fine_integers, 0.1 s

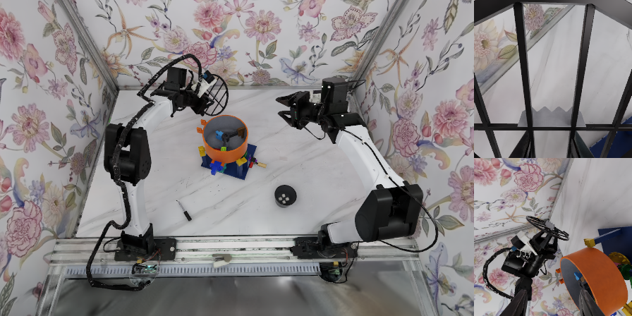R 390 -148 281, 58 69 -42, -39 -22 -89, 46. L 532 102 163, 53 -58 -62, -79 -61 -10, 33. Camera -159 4 903, 50 -1 -87, -1 -100 0
38985,-14837,28072,-18434,8410,-3450,4579,53181,10194,16340,22849,-11989,11822,3268

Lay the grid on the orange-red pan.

37665,-15043,31090,-17036,8074,-806,4662,51359,2718,24416,18594,-15580,15030,0
